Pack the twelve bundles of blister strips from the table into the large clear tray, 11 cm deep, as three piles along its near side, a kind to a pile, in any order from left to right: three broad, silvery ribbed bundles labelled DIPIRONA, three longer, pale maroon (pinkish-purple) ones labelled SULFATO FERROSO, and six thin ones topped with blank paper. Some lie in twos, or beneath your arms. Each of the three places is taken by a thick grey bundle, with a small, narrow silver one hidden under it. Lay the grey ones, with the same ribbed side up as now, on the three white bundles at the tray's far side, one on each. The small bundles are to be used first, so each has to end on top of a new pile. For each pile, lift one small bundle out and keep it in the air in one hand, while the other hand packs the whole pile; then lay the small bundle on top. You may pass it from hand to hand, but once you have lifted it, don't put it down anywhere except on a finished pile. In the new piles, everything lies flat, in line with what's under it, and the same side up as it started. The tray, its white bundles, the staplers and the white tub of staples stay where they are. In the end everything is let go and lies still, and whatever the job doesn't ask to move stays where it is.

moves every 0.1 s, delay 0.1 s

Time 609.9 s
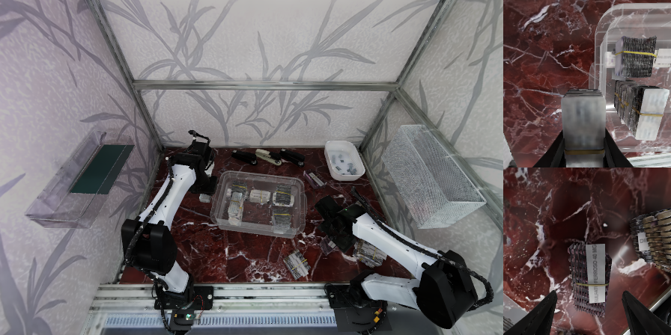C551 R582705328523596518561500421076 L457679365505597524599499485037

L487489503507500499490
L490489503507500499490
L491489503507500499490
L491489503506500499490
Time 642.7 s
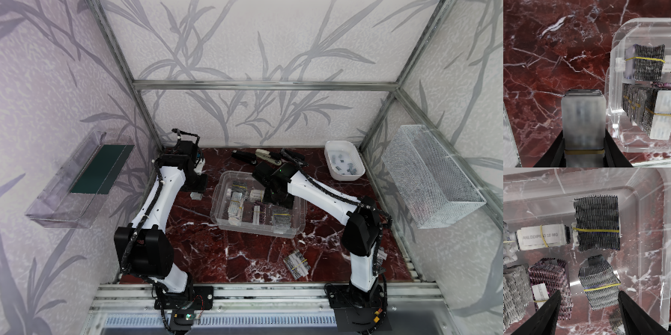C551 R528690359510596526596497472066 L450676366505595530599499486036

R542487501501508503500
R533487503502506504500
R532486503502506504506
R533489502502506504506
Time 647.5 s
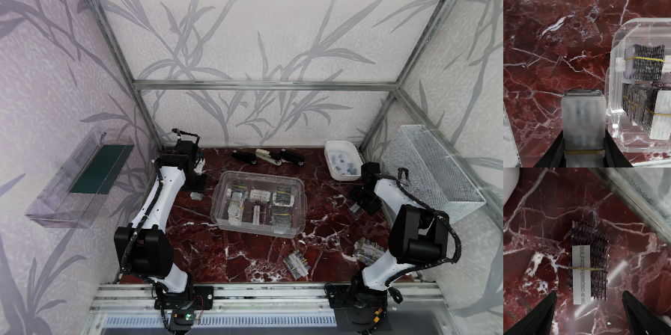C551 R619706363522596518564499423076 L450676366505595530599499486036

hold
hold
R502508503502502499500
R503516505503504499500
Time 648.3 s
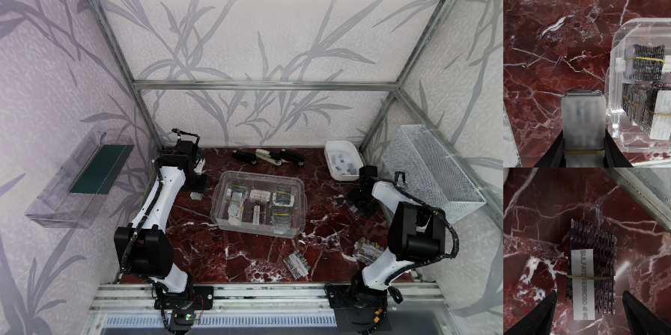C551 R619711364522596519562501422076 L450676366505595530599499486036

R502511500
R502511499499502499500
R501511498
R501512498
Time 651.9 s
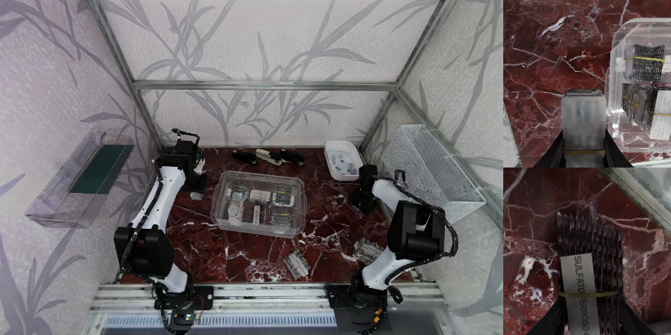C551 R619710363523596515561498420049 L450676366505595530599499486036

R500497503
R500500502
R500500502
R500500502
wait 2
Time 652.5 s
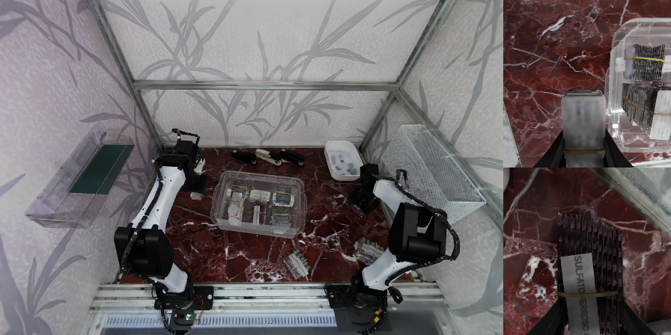C551 R619708363523596517561500420049 L450676366505595530599499486036

hold
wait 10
R491492496499499500490
R482483492497497500490
R470477490497495500490
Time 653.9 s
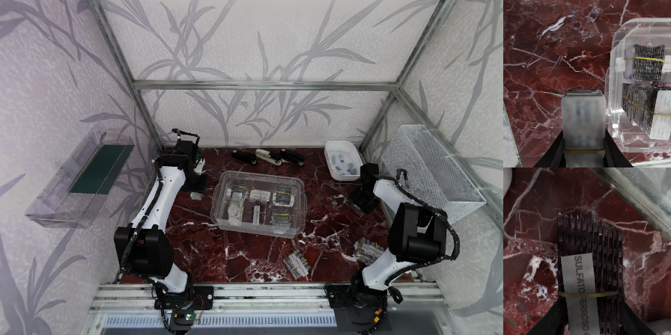C551 R619708363523596517561500421049 L450676366505595530599499486036

R462472490498494500490
R460470488500494500490
R473476489500497499490
R474478488500497499490
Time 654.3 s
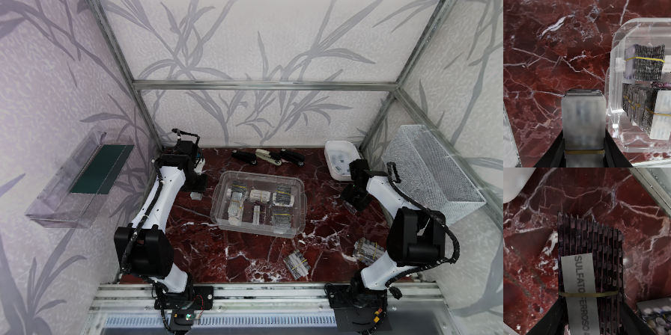C551 R607701362520597517567499426049 L450676366505595530599499486036

R471479488499496499490
R465476488500494498490
R472477490501495498490
R474477489501496498490
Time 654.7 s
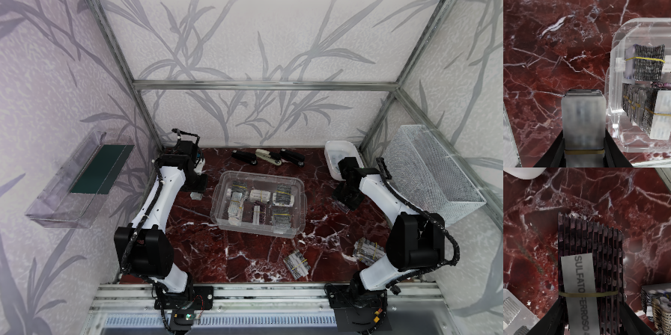C551 R596697361518597518573499431049 L450676366505595530599499486036

R473477489501496498490
R467475488501495497490
R472478489501495498490
R474480489501496497490
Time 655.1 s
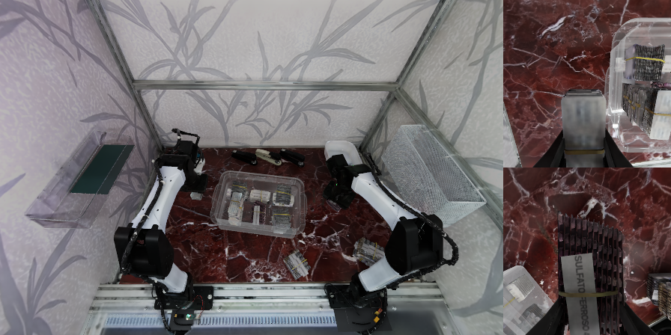C551 R584691360516597520578500437049 L450676366505595530599499486036

R474481488501496497490
R468480489501495497490
R473484490501495498490
R474489490500496497490
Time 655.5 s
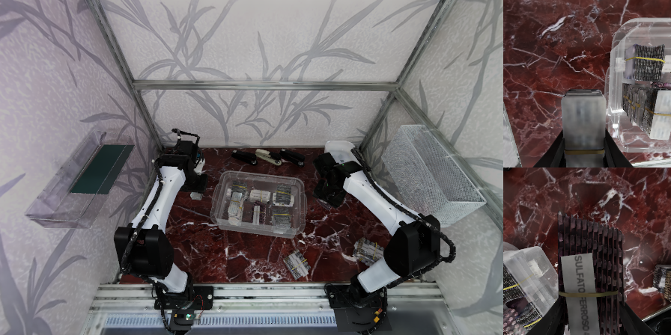C551 R573685359513596523583502444049 L450676366505595530599499486036

R472495490499495496490
R466495490499494496490
R472496492500494496490
R474497492500495496490
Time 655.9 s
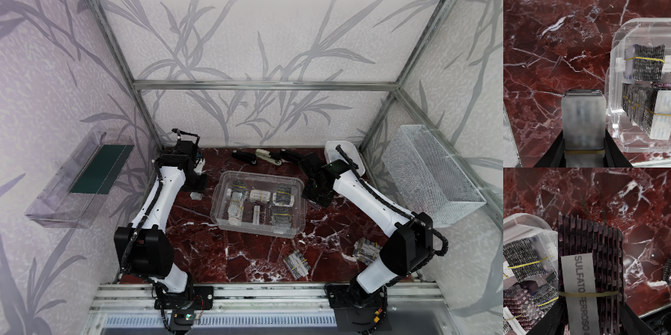C551 R560683357511596524587503451049 L450676366505595530599499486036

R472498492500495496490
R466499492501494496490
R471500492501494496490
R473502492501495496490
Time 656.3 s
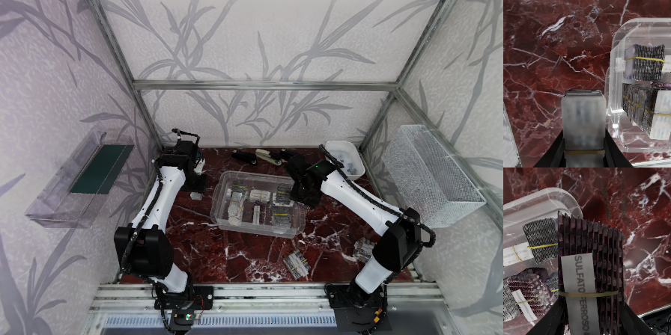C551 R548682355508596525591503458049 L450676366505595530599499486036

R472503493501495496490
R466503493501494496490
R472503493501494496490
R472504492501494496490
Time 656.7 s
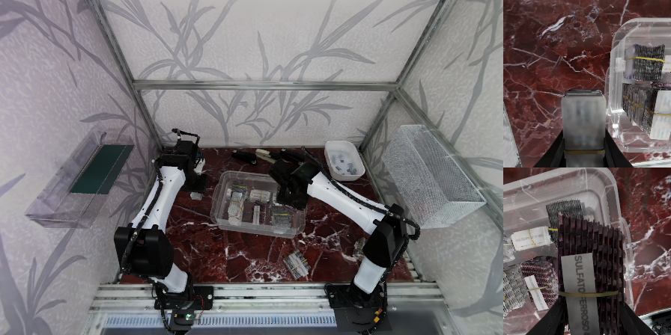C551 R536683353506596526594503466049 L450676366505595530599499486036

R472505492501494496490
R466505492501493496490
R473505493501494496490
R473506493502494496490
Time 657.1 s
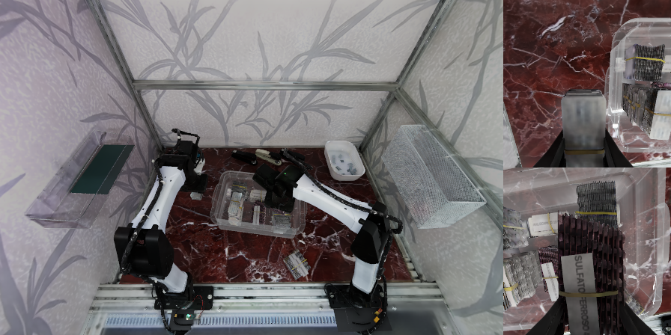C551 R524684351504596526596503474049 L450676366505595530599499486036

R472506493502494496490
R467506494502494497490
R473506494502495497490
R481512495502496497490
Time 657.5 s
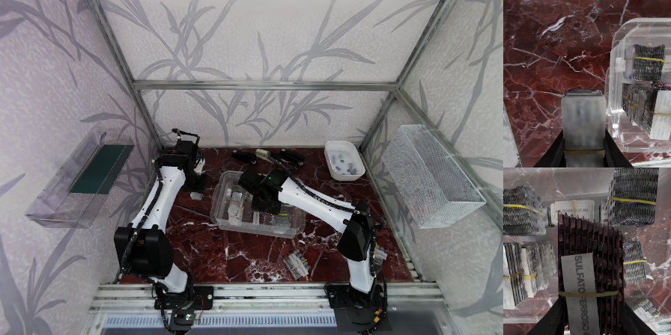C551 R512686350502596527598504481049 L450676366505595530599499486036

R488514496502497497490
R488516498503498497490
R488514500503498498490
R493514500503499498490
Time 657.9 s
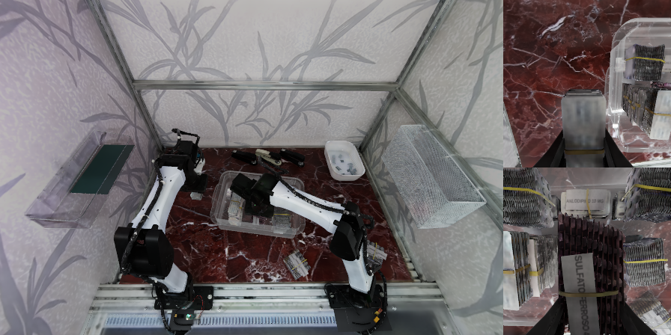C551 R507690348502596527599503484049 L450676366505595530599499486036

R498513501503499498490
R502512500502500497490
R505513499502500496490
R506513499502500496490
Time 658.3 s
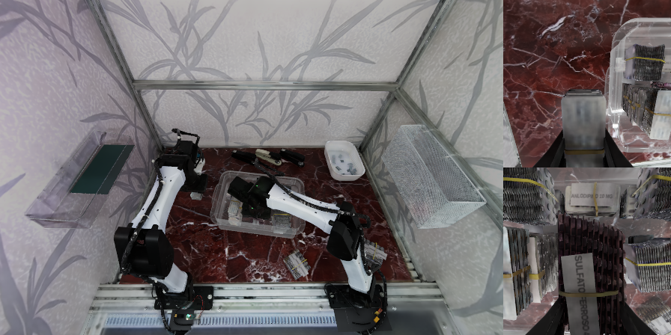C551 R505693348501596527599503485049 L450676366505595530599499486036

R506515498502500496490
R506514498502500496490
R505509499502500497490
R504505500502500497490
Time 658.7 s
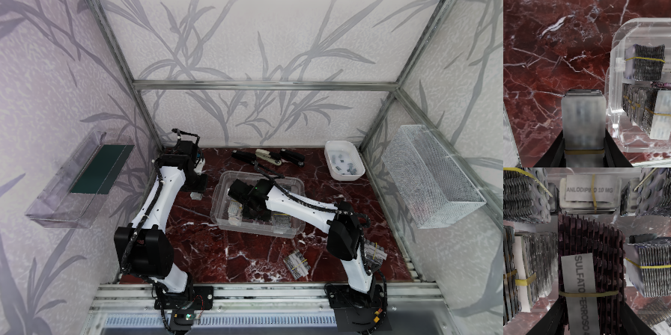C551 R506697348502596527599502485049 L450676366505595530599499486036

R504503499502500497490
R504503499502500497490
R505503499502500497490
R504503499502500497490
R504503499502500497490
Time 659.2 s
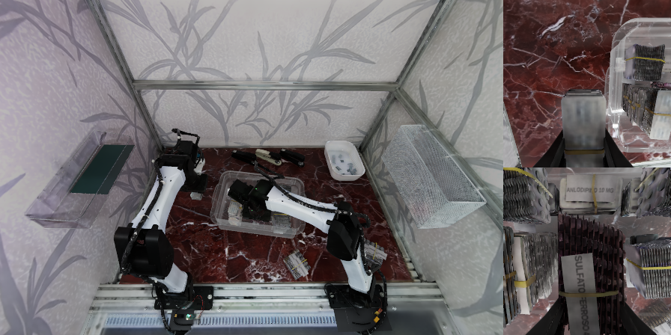C551 R506697348502596527599502485049 L450676366505595530599499486036

R503501499
R502501499
R502500500
hold
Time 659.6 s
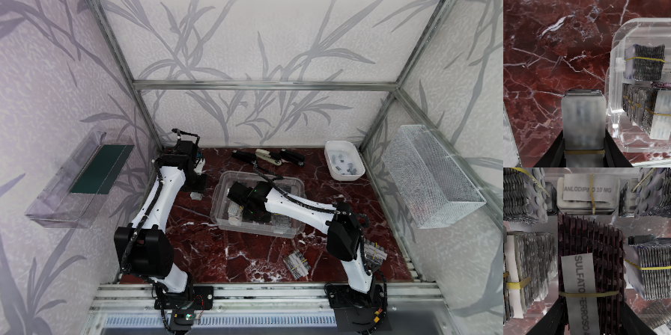C551 R506698348504596529599500486049 L450676366505595530599499486036

R502499500
R502499500
R502499500
R501498500
R501498500
R501498500
R501498500
R501498499
R501498499
R501498499
R501498500
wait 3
R500498499500500500518
R500498499500500500518
R500498500500500500517
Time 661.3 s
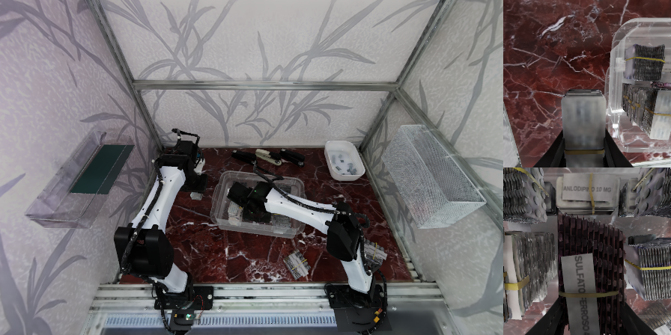C551 R507698348505596529599499486057 L450676366505595530599499486036

R498498501
R497498501
R496498501
R500484499500500501500
R503470497499500499500
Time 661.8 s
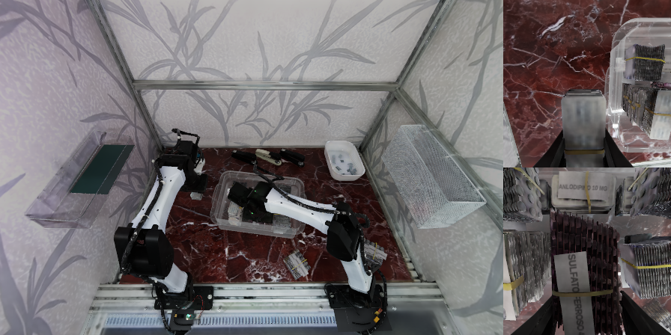C551 R508698347506596528599498485066 L450676366505595530599499486036

R504460498499499500500 L515501497500498500490
R507460499 L529501494499496500490
R509476497498499498500 L529501493499496500490
R518486496498498497500 L531501492498495500490
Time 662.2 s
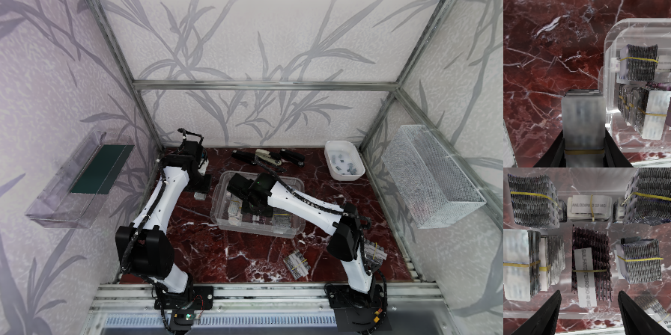C551 R506685348502595530599502485066 L455676366506595530599499485036

R526494497498498497500 L530501491498494501490
R532494500498498498500 L535501491497494502490
R525495502 L528501493498495502490
R526498502499497500500 L527500495498495502490
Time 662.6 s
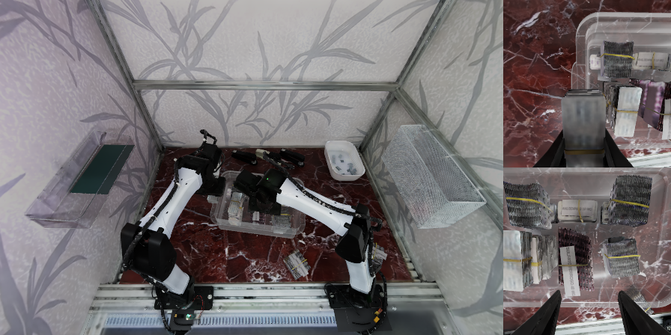C551 R514680347504595530599501485066 L468677362507596528599498485036

R531503501498496500500 L528500494498495502490
R539505500498496499500 L535499493499495502490
R527501502499497501500 L529500494499496502490
R525500502499496502509 L527501493499495502490
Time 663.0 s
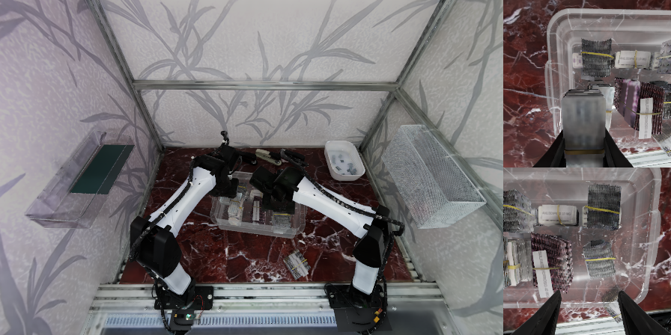C551 R526678348505595530599499485066 L479677360507596526599497485036

R526503501498496501509 L528501494499495502490
R536507500497496500500 L535502493499496503490
R527505501497497501500 L528502494499497502490
R525505500498496501506 L527502494499496502490
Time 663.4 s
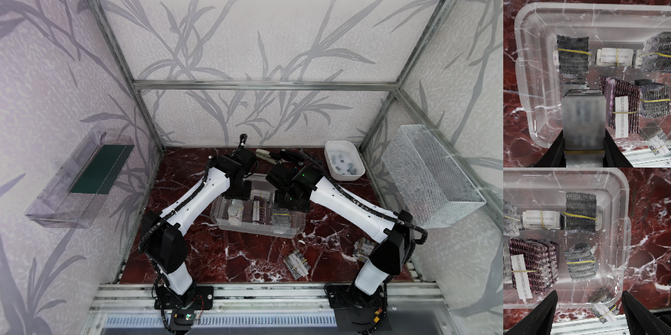C551 R538677348506595530599499485074 L491677358507597525599497485036

R526506499498495501506 L528502495499496502490
R535509498497496501500 L535502495500497502490
R526507500497496501500 L528503495500498503490
R524506500498495502500 L518509496500497503490
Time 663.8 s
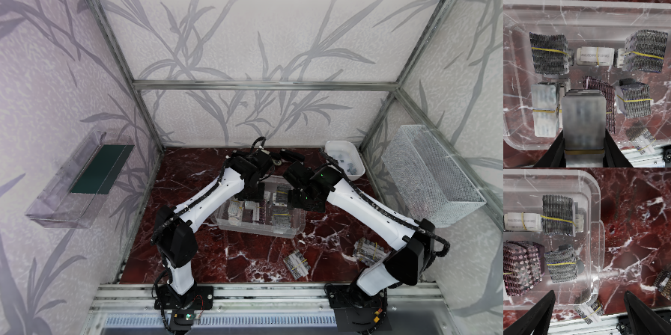C551 R550676347506595530599498485080 L503678356508597524599496485036

R526508500498494502500 L511514499501497503490
R535510498497495501500 L512519501501498502490
R524507500498495501500 L510517501
R522506501498494502500 L504522500500499503490
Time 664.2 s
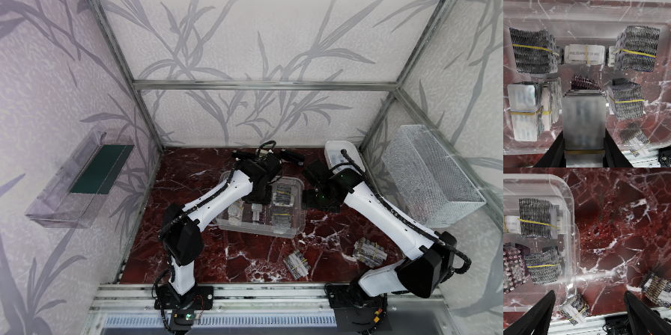C551 R562675347506595531599498485080 L508681355508597524599495486036

R523508501498494502500 L499523500500499504490
R528510500497496502500 L497523499500499504490
R523508500498495502500 L497520499500499504490
R516508501498495502500 L498514500501499503490
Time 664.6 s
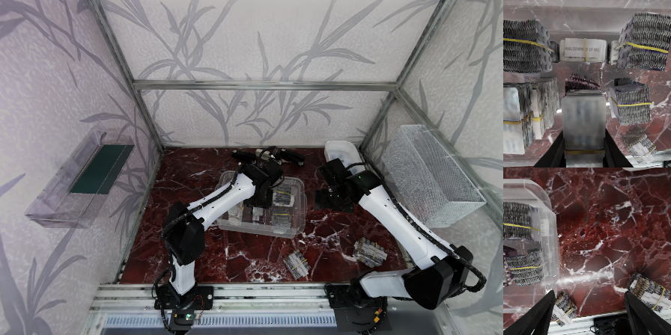C551 R573675346507595531599498485080 L508687354507597522599497486036

R511509501498496502500 L498509501501499503490
R509510502498497502500 L498506501501499503490
R506509502499497503500 L498505501501499503490
R504508503499497503500 L497505500501499503490
